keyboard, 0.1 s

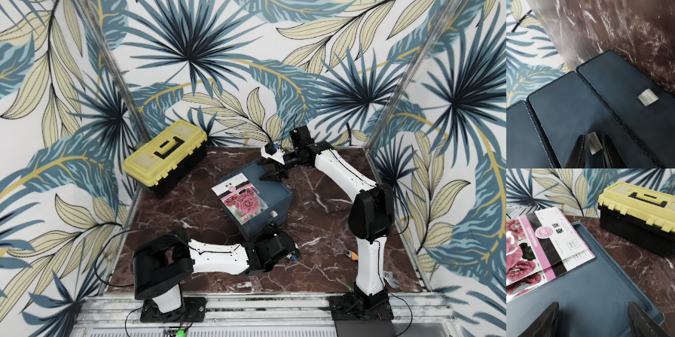R 39 658 523, -90 44 -6, -8 -5 100, 68. L 78 776 362, 20 48 85, -48 81 -35, 14. Camera 894, 1 78 63, 100 -1 0

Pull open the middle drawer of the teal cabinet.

L> d2 f1 s3 e1 j1 x14
